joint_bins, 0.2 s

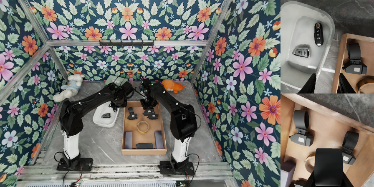R joints 28 105 91 -65 -4 3, 339 -118 132, 12 15 -98, 42 -90 -8, 35. L joints -42 113 102 -70 -17 -51, 345 71 140, 31 13 -94, 20 -98 -7, 42. Camera -157 -83 882, 64 1 -77, 3 -100 1

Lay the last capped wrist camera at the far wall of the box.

133 139 123 143 129 136 0 134 117 115 134 132 140 111
